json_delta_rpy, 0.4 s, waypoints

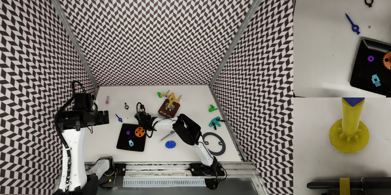R 373 101 19, 72 19 -67, 25 -97 0, 29. L 197 328 306, 47 6 -88, 15 -99 1, 92. Camera -120 56 881, 63 1 -78, 0 -100 -2

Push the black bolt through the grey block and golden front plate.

{"right": {"position": {"x": -1.0, "y": -2.1, "z": -4.3}, "rotation": {"roll": -0.5, "pitch": 0.1, "yaw": 0.2}, "grip": 0.30}, "left": {"position": {"x": 0.2, "y": 0.1, "z": 0.0}}}
